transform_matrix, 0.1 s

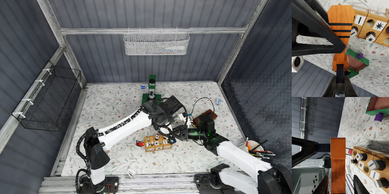R 209 -84 167, 21 94 -27, 20 -31 -93, 41. L 246 -45 216, 35 -23 -91, -28 90 -34, 13. Camera -122 54 880, 63 -1 -77, -2 -100 -1
right matrix: 0.958 0.200 0.207 0.209 -0.138 -0.312 0.940 -0.084 0.252 -0.929 -0.272 0.167; gripper: 0.041
left matrix: -0.896 -0.277 0.347 0.246 -0.368 0.900 -0.233 -0.045 -0.248 -0.337 -0.908 0.216; gripper: 0.013

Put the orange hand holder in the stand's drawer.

right matrix: 0.955 0.204 0.213 0.210 -0.144 -0.305 0.941 -0.083 0.257 -0.930 -0.262 0.169; gripper: 0.036
left matrix: -0.895 -0.278 0.348 0.247 -0.370 0.899 -0.236 -0.046 -0.247 -0.340 -0.908 0.217; gripper: 0.000
